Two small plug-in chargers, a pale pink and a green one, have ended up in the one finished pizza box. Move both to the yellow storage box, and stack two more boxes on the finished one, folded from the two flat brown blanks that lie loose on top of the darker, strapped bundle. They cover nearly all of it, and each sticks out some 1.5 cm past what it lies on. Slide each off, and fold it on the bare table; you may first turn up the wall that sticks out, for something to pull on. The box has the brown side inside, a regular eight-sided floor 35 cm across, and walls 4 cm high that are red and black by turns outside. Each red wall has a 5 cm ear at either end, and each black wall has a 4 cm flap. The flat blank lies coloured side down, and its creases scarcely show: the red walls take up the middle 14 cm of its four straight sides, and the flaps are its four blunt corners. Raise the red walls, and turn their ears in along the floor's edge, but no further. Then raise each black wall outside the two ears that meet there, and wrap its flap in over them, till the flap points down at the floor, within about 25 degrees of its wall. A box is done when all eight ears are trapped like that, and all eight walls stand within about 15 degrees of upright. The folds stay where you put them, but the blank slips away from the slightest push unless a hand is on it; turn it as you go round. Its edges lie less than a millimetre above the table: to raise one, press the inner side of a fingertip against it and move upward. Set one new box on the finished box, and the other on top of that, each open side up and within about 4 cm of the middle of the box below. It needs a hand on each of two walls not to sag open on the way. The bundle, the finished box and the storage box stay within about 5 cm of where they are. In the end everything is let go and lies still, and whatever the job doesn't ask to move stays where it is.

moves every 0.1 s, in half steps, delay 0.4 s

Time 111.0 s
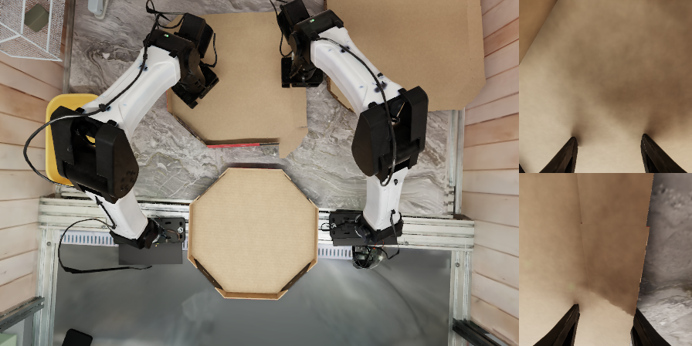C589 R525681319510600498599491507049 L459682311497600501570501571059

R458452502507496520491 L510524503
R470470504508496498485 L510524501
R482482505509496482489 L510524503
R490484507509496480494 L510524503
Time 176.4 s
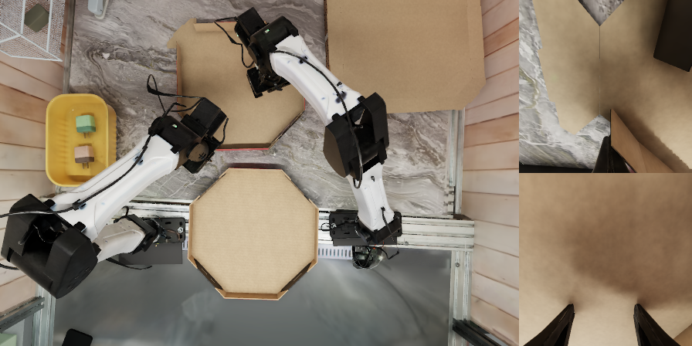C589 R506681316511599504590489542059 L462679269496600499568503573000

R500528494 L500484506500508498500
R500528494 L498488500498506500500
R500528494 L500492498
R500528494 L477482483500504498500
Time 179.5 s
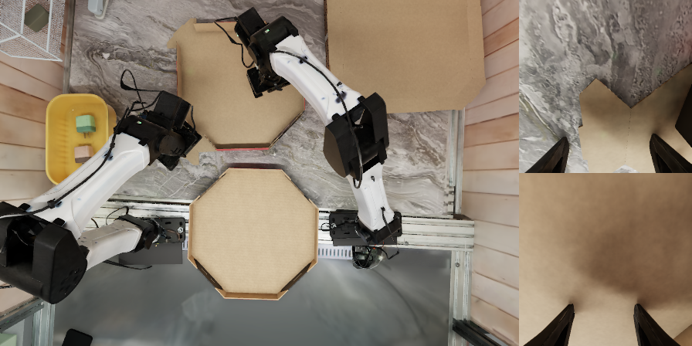C589 R506681316510599504590489542059 L447682273499600503570498571075

R500528494 L506504500
R500528494 L506504500
R500528494 L506504500
R500526494 L506504500
R496528492 L510502503
R492528492 L512500507
R494528492 L515502511
R494528492 L517504513
R494528492 L517506513500500498495
R494528492 L514508509500500498495
R494528492 L514508509500498498492
R494528492 L512508509500498498495
R494528492 L512508509500498500491
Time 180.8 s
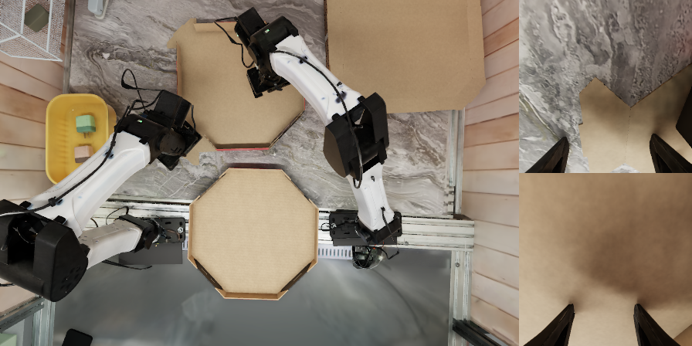C589 R506681316510599504590489542059 L447682273499600502570499571074

R494528492 L510508507498498500494
R494528492 L510508507498500500491
R494528492 L510508505498500502493
R494528492 L508508504498500502489
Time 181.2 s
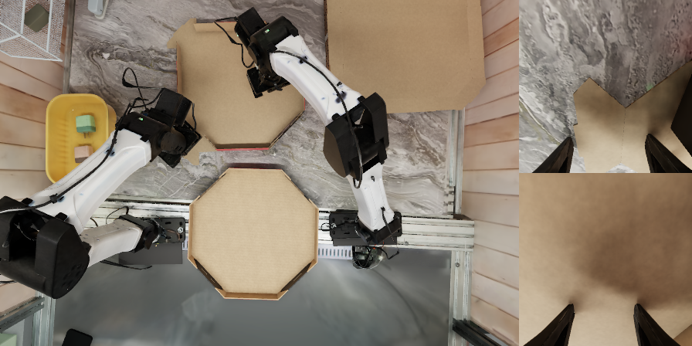C589 R506681316510599504590489542059 L448682274500600502570499572064

R494528492 L508510506500500502492
R494528492 L508508506496500504493
R494528492 L510508507492500506500
R494528492 L510504507485500515500
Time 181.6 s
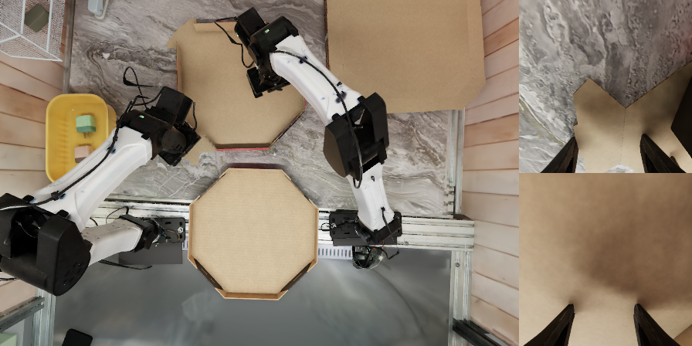C589 R506681316511599504590489542059 L448682273498600500570502572055

R494528492 L510502507479500521500
R494528492 L510500507475500527500
R494528492 L510500505473500529500
R494528492 L510506507493500512500
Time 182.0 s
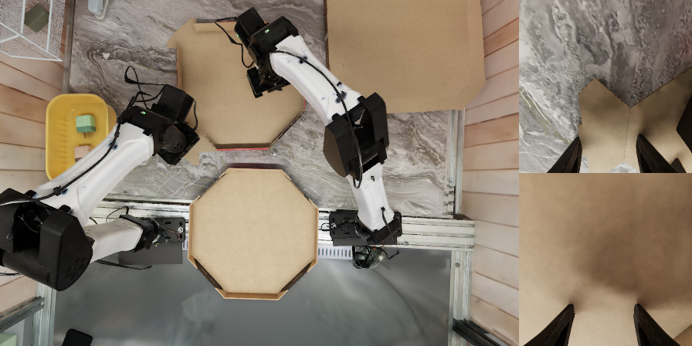C589 R506681316511599504590489542059 L447682273494600494570508571050

R494528492 L510512507512500495500
R494528492 L508518506529498477517
R494528492 L508522506538498468517
R494528492 L512518509534500468510
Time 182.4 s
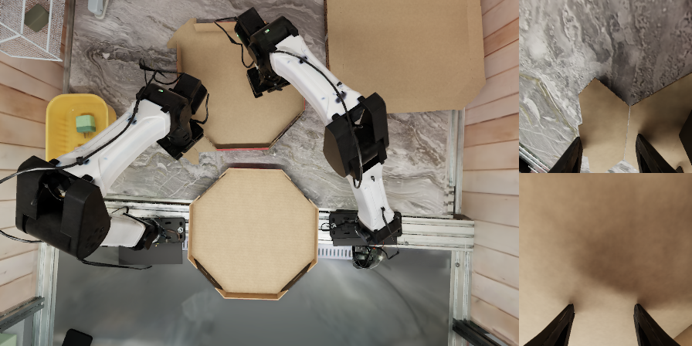C589 R506681316511599504590489542059 L448680274481596479567528568049

R494528492 L521516519530502468500
R494528492 L525508525519504479485
R494528492 L529504527513504485485
R494528492 L529490527511502487489
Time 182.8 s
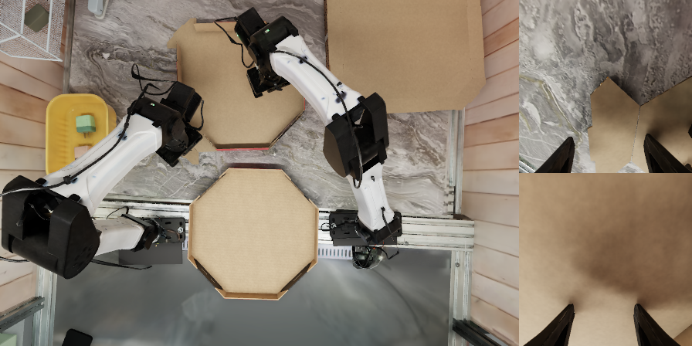C589 R506681316511599504590489542059 L446681272490599494568511572065

R494528492 L525478523509502488500
R494528492 L525462525517500483500
R494528492 L530446531525502477500
R494528492 L536440534531502470495
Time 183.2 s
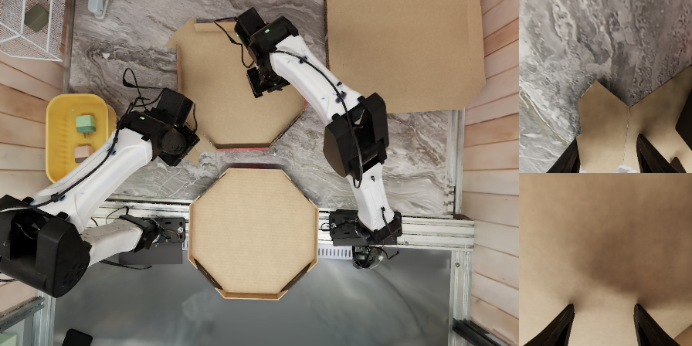C589 R506681316511599504590489542059 L448682273498600501569501572050

R494528492 L536444534531502470495
R494528492 L529466529519502481489
R494528492 L523484521508502492491
R494528492 L512500509492502506485
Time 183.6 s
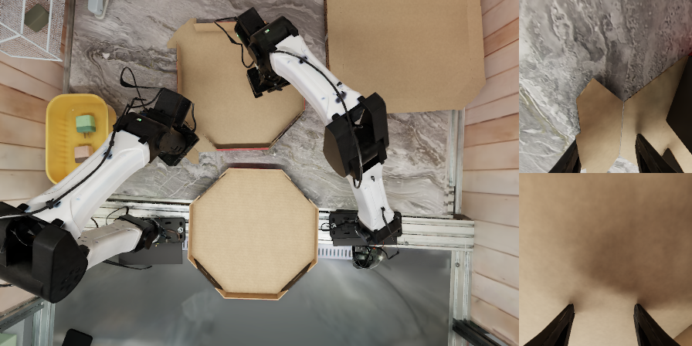C589 R506681316511599504590489542059 L449678274503600506569494572047

R494528492 L506508504481500517489
R494528492 L498512500479500519482
R494528492 L492514490481500521487
R494528492 L489506487489500515485
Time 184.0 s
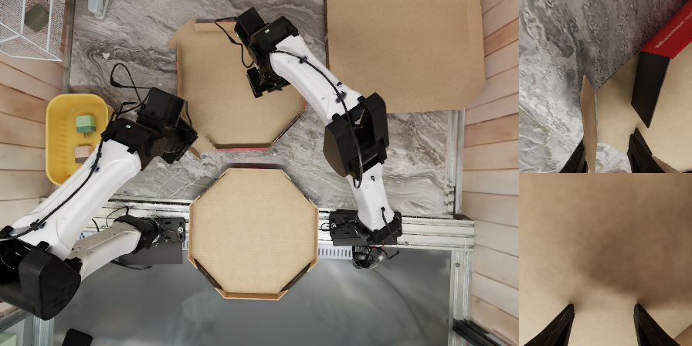C589 R506681316511599504590489542059 L451676277509599512569486571032

R494528492 L492496490495500510491
R494528492 L496490494500500506490
R494528492 L500488502
R494528492 L502488504
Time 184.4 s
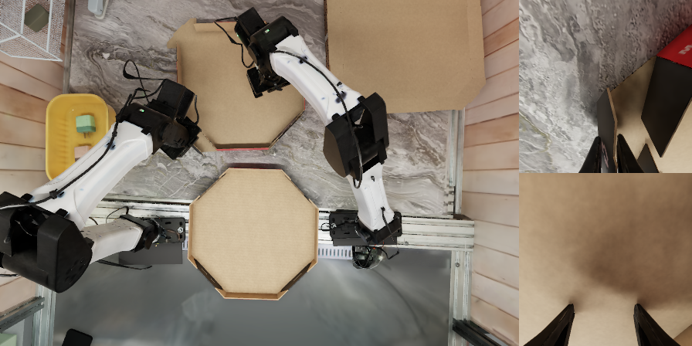C589 R506681316511599504590489542059 L451680277501600500569499572010

R494528492 L502488504
R494528492 L502488504
R494528492 L504472506491498514500
R494528492 L504456508479498525500
